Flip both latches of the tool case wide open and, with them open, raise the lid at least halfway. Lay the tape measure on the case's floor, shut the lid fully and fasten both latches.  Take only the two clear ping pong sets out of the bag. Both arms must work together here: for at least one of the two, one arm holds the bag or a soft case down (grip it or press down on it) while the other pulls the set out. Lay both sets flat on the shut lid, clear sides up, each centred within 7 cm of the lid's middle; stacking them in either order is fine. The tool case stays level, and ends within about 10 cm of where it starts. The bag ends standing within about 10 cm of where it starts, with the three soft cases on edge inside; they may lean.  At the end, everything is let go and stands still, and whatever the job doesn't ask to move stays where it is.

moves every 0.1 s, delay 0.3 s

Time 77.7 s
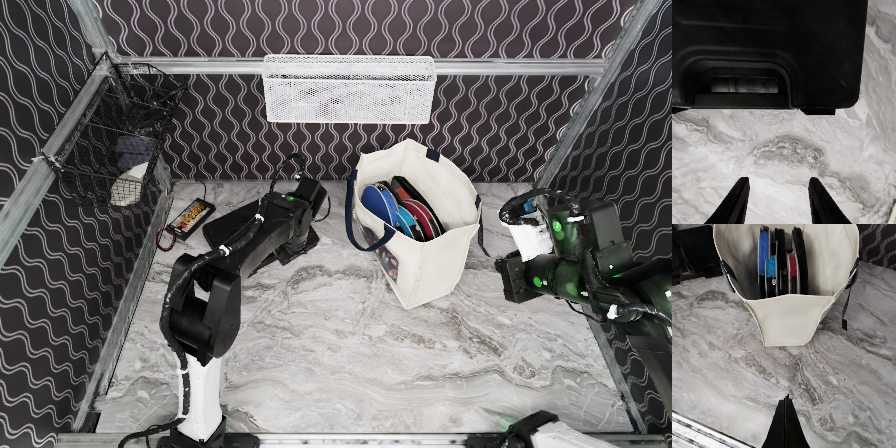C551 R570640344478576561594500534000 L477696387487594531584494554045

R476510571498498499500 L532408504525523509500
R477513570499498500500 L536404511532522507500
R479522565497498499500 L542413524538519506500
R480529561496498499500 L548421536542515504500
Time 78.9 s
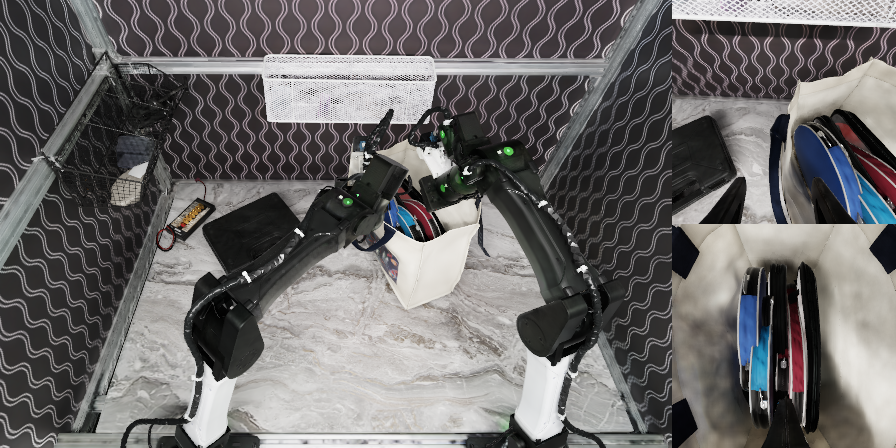C551 R552656394481586548593499537000 L515654401497551586600502503049

R501500504 L503491504504500498500
R499503502 L503492503503500498500
R499503501 L503493502
R499501501 L502495501
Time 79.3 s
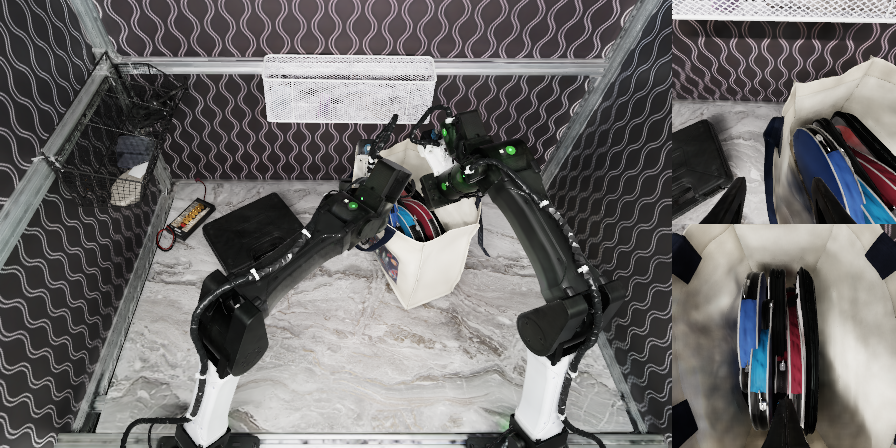C551 R553655395481585549593500537000 L516655403496549587600503503049

L502496501
L501497500
L501497500
L501498500
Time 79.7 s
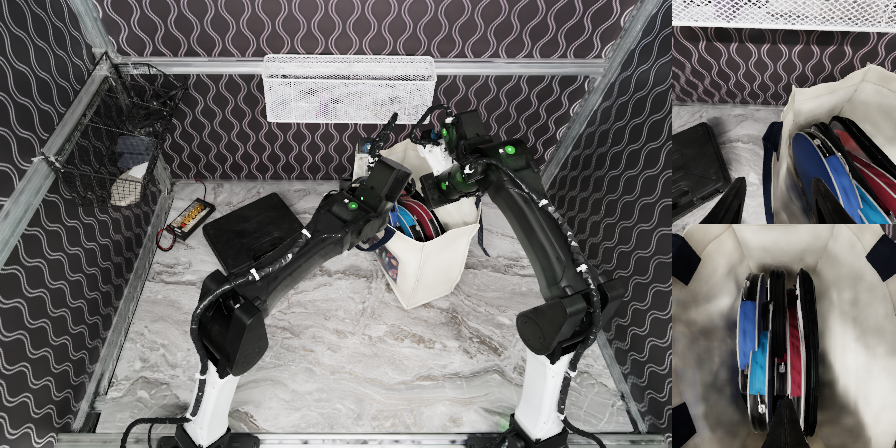C551 R552655396480585549593500537000 L516654403496547588600502503049

L501498500
hold
hold
hold
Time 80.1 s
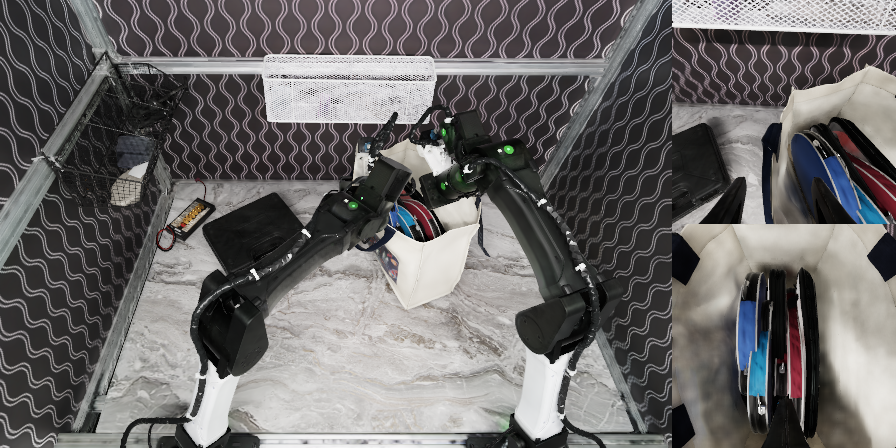C551 R552656396480585549593500538000 L516654403497547588600502503049

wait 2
R498514498495501498500 L499514497493501500500
R497526498492502497500 L498528494487501500500
R494536501491502496500 L497536493483501500500
R492540503491502496500 L497543493481501500500
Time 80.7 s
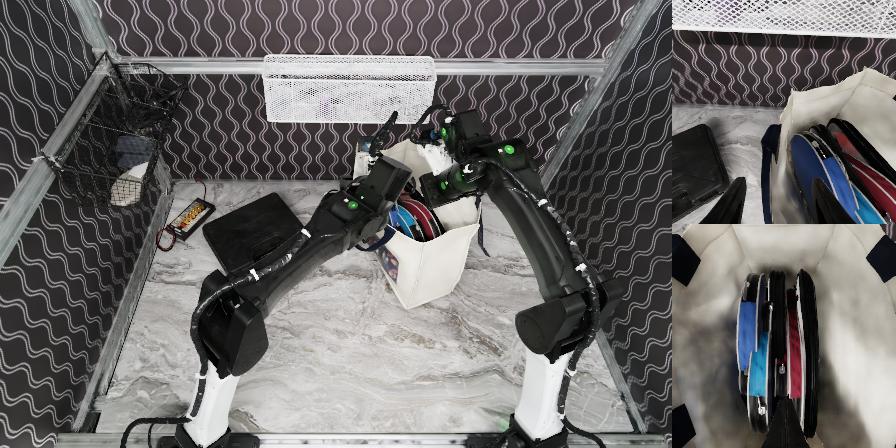C551 R552656396480585549593500538000 L516653403497546589600501503049

R492539504494501498500 L495539497483500500500
R493536508 L493533501486499500500
R497534504498501499500 L493522501490499500500
R499530501498501499500 L494515500493499500500
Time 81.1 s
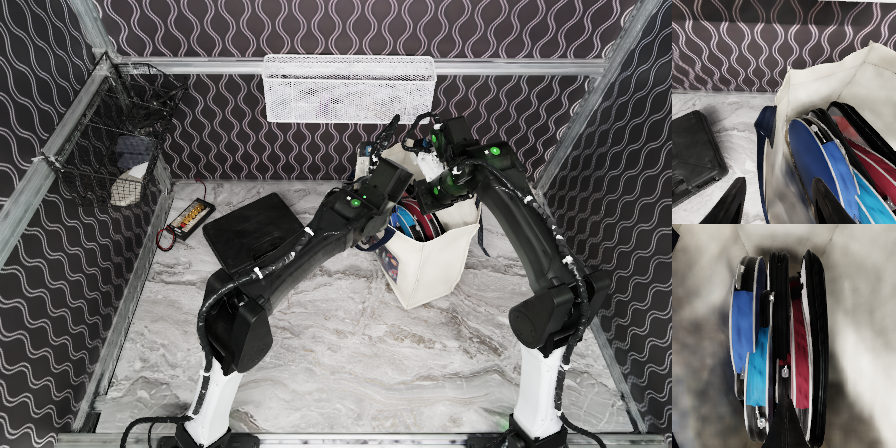C551 R551664396482589542593500538000 L517659402498556583600501501049

R499520500499501499540 L496511498494500500500
R499506500501501500540 L496509499495500499500
R499497502503501500528 L496510499496500500500
L496511499496499500500
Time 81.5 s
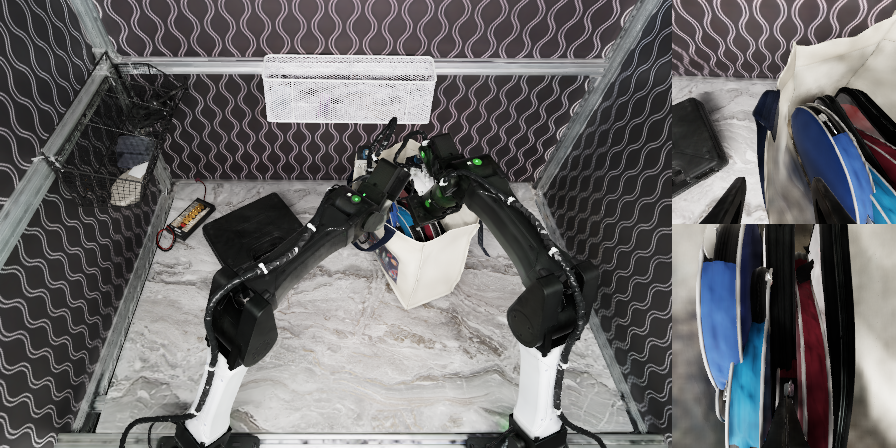C551 R550676396484592537593501538006 L517664402498561579600502502049

R500499498 L496510500497499500500
R500499498 L497509499497499501500
R500498497 L498507499
R500495498 L498507499
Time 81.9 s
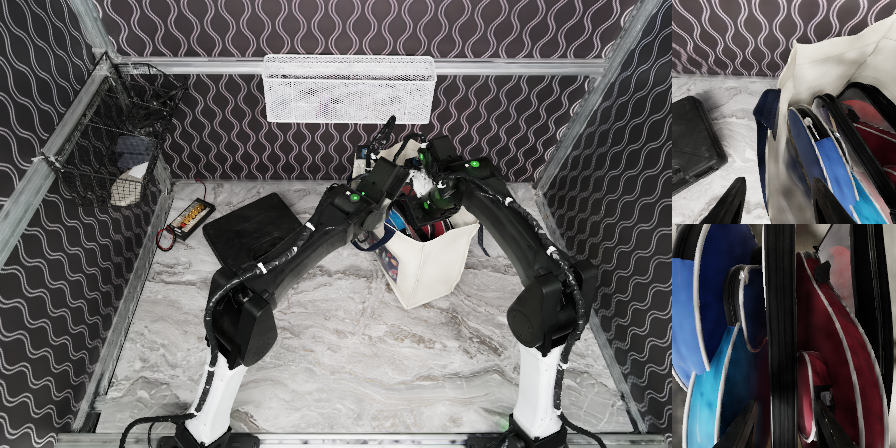C551 R550677397484591537593501538041 L516664402498562578600501501049

R501494498 L498506499
R501494499 L498507499
R499502504502501501500 L499506499498500502460
R496511510503501502500 L498506499498500502460
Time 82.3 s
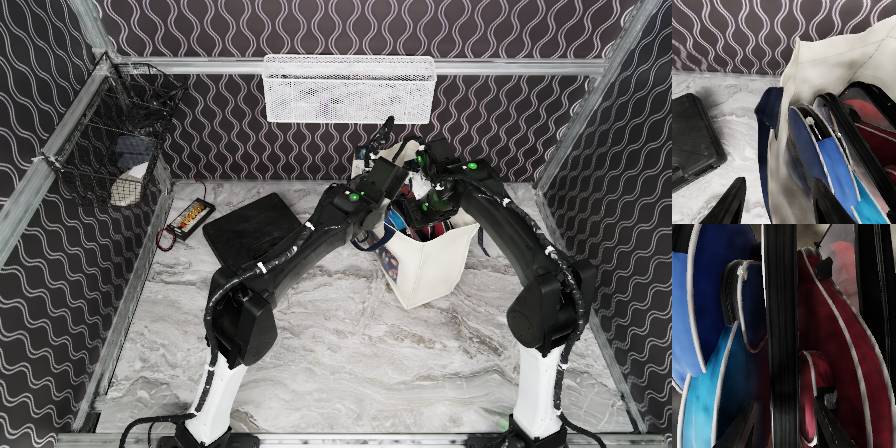C551 R550678397485592537593500537041 L516664402498563578600500502049

R496520511 L497506499498500503468
R496523511 L500509496497503504488
R497523508500500500500 L501510495497504505493
R498524505499500500500 L502509495497504504493
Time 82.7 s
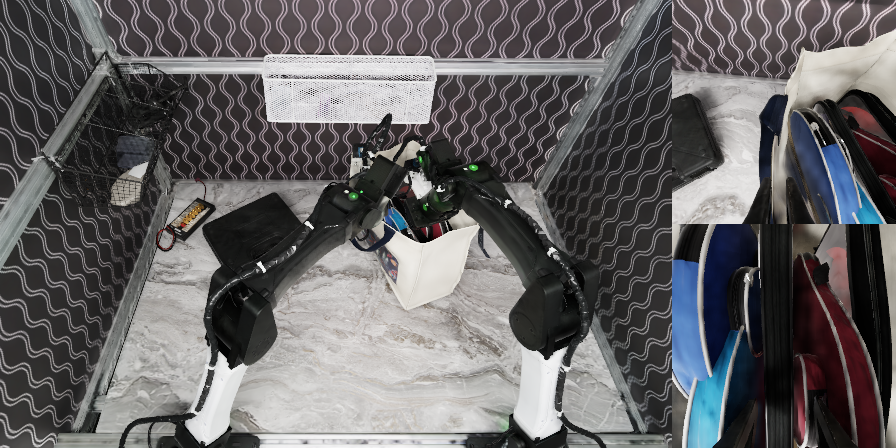C551 R550679398485591539593500537041 L516663403498562579600497505009

R499519504 L501509495497504504493
R499515503 L501509495497503504493
R499509504499499500460 L500509496497503505493
R499509503499499500460 L500508496497503504493
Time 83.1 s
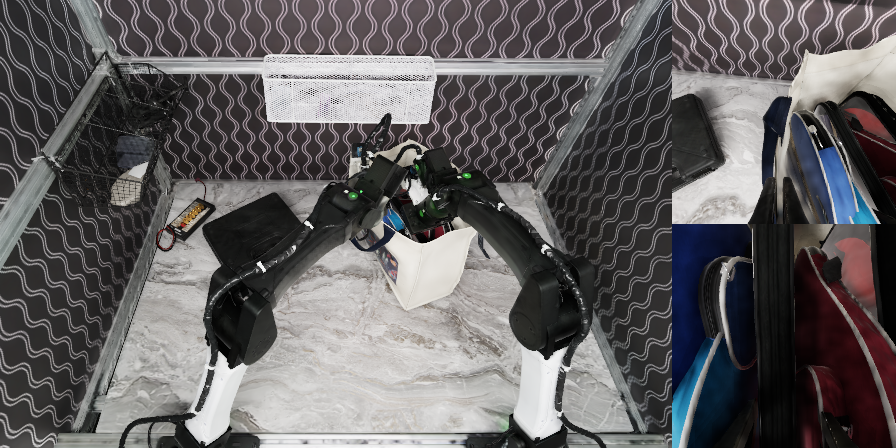C551 R549684399484590540593500536041 L515663403498562579600497506007

R500509502498500499480 L500508496497503504493
R500509502498500499486 L500508496497503504493
R500509502498499499485 L500508496497503504493
R500508502498499499485 L500508496497503504493
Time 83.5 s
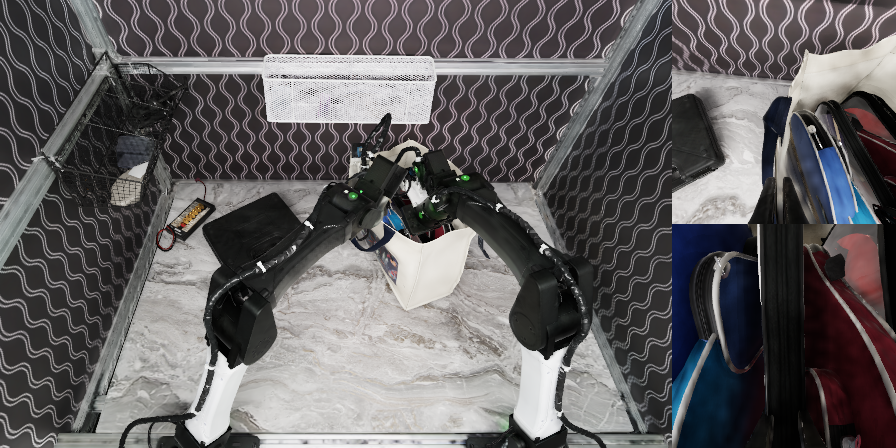C551 R549686399484590540593500536015 L515663403498562579600497506007

R500508502 L500508496497503504493
R500508501 L500508496497503504493
R500508501 L499508496497503504493
R500508501 L500508496497503504493
R500508501 L500508496497503504493
R500508501 L500508496497503504493
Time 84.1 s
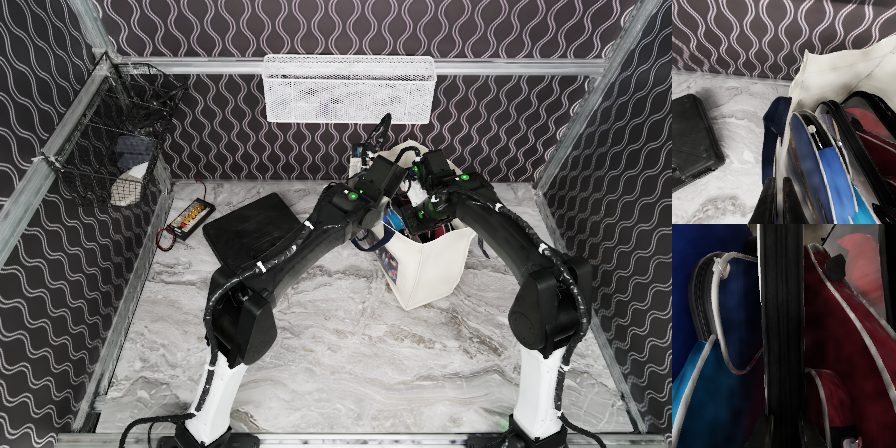C551 R549686399484591539593500536015 L515664403498562579600497505007

R500508501 L499508496497503504493
R500508501 L499508496497503504493
R500508501 L499508496497503504493
R500508501 L500508496497503504493
R504498494496500499490 L500508496497503504493
R507488487493499498490 L500507496497503504493
R509473485493499497490 L500508496497503504493
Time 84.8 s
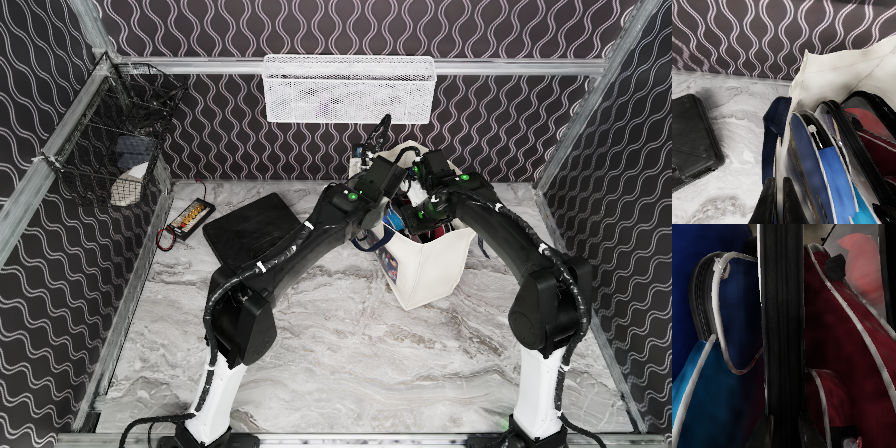C551 R549686399484591539593500536015 L515664403498561579600497505007

R510460483494499497490 L500508496497503504493
R510436488501499501490 L499507496497503504493
R509416497510499504490 L499507496497503504493
R510399501522499509490 L499508496497503504493
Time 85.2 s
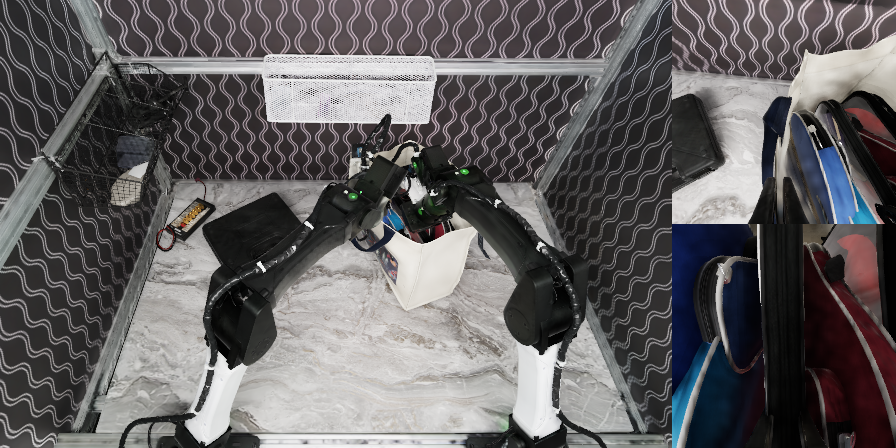C551 R549683399486592536593500537015 L515664403498561579600497505007

R511393499529499512490 L500508496497503504493
R513397486529499512490 L500508496497503504493
R513390478531499512490 L500508496497503504493
R512384472532499513490 L499507496497503504493
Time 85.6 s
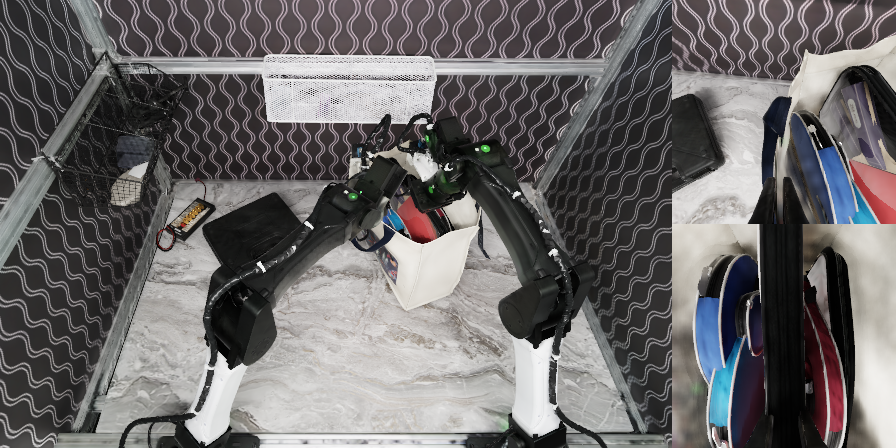C551 R551665399483589542593500536015 L515664403498561579600497505007

R514383465531499512490 L499508496497502504493
R515382461532499513490 L498508496497502504493
R516376457536499514490 L498508496497501504493
R515391460533499513490 L498508496497501504493
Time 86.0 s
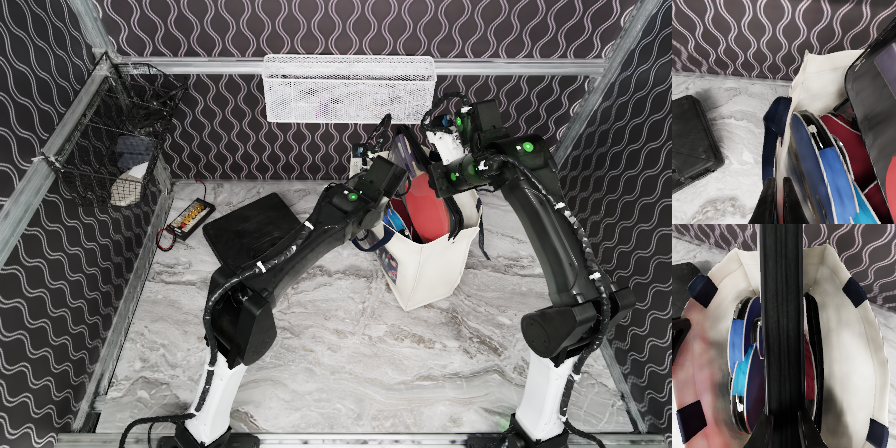C551 R554646396478579557593500536015 L516664404498561579600497504007

R513407467529499511490 L498508496497501504493
R507431481523499509490 L497507496497501504493
R503448491518499507490 L497507496497501504493
R501456494516499506490 L497508496497501504493
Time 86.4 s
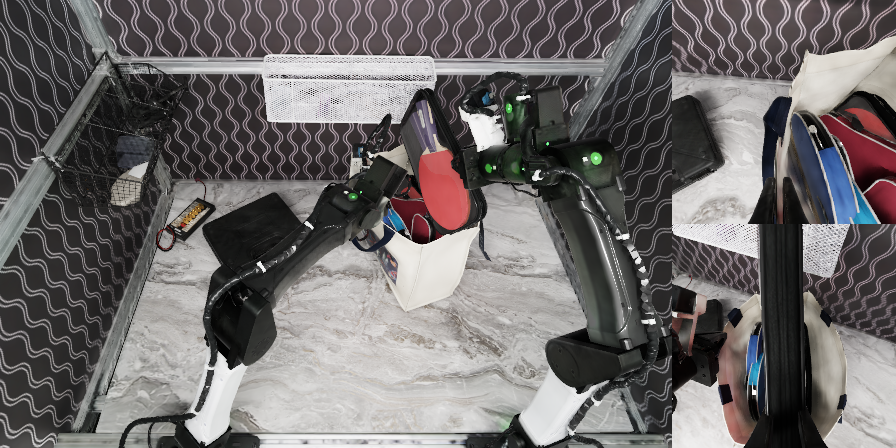C551 R559621385472563572593500536015 L516664404499561579600497504007

R501456495516499506490 L498508496497501504493
R501456495517499506490 L497508496497501504493
R501455495517499506490 L497508496497501504493
R501456495516500505490 L497508496497501504493
